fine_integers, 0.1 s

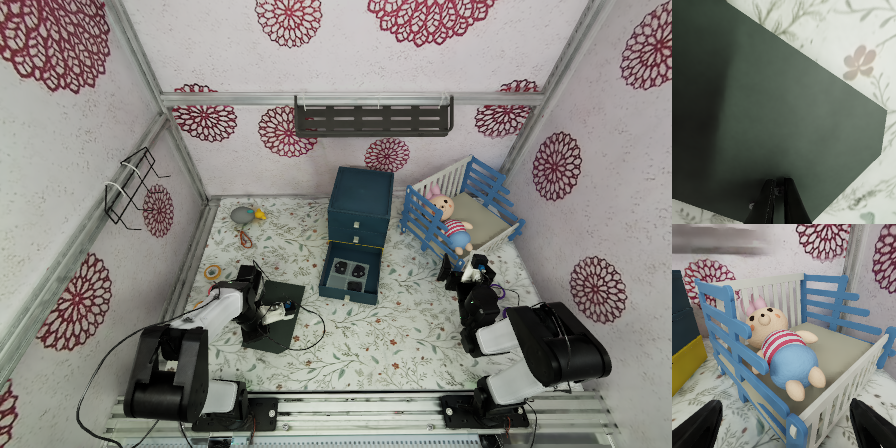R 357 -311 143, 99 -15 -4, -15 -99 -1, 94. L 200 270 18, 1 -11 -99, -94 -34 2, 6. Camera -116 62 882, 64 -1 -77, -1 -100 0
35736,-31120,14302,21871,-1807,21047,9360,20035,26983,1779,24984,-17606,1163,601

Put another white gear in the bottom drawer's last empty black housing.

35744,-31101,14317,21877,-1824,21066,9360,20432,26966,2691,25202,-17825,1988,0
